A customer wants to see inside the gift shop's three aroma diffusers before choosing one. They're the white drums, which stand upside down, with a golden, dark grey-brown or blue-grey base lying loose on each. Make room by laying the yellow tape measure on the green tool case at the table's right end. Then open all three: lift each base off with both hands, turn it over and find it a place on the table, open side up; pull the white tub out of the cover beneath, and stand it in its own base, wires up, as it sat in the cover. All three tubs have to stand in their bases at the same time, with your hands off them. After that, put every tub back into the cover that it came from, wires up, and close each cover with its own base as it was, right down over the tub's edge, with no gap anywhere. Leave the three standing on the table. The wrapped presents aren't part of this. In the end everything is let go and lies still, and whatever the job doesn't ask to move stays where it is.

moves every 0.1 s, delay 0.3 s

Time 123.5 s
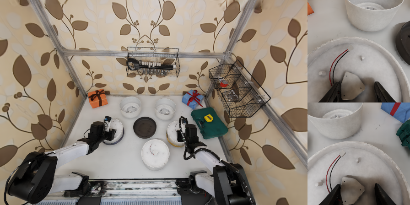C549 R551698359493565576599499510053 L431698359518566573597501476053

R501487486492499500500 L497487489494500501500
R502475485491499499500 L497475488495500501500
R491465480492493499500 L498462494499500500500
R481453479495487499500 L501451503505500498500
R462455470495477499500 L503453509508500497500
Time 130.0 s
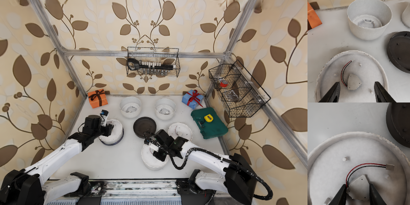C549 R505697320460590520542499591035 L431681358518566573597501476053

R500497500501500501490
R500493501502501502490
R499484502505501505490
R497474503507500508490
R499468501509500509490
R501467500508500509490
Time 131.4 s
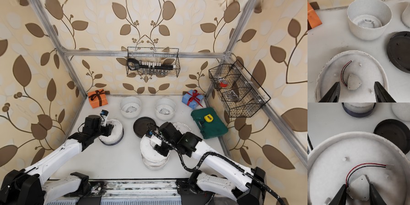C549 R504670322450582529542494590035 L431681358518566573597501476053

R486506559486521491490
R486505560488521492490
R487513559489521492490
R488521558489521491490
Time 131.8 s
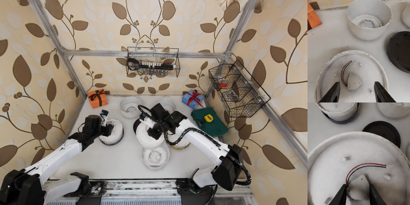C549 R498667339462589525555500584035 L431681358518566573597501476053

R488527553491518493490
R487529551493516494490
R492526533497510497490
R496521518500506499490
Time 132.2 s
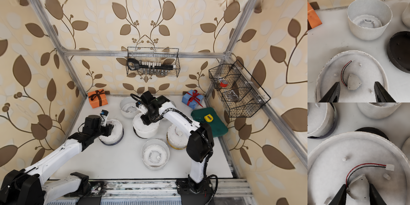C549 R490674362475595520572505570035 L431681358518566573597501476053

R502512503500503499490
R503507500500502499490
R502501501
R502499501
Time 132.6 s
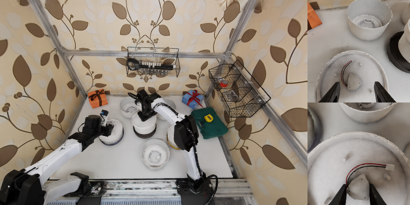C549 R486685373480597516578506563035 L431681358518566573597501476053

R502498501
R502498501
R502498501
R502497501
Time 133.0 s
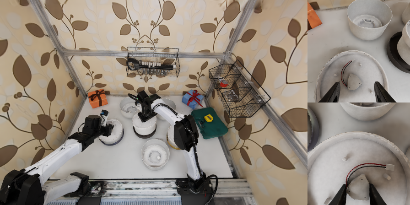C549 R487686372480597516578506563035 L431681358518566573597501476053

R502497501
R501497501
R501497501
R501497500
R500497500
R500497500
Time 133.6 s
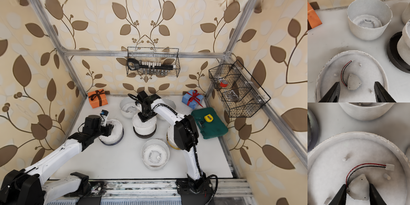C549 R487686372481597516578506562035 L431681358518566573597501476053

R500497500
R500497500
R500497500
R500498500
R500497500
R500498500
R500498500
R500498500
R500498500
R500498500
R500498500
R500498500
R500498500
R499500501
R498503502502500501490
R497507502
R497511502
R497515502
R497517501
R498517501
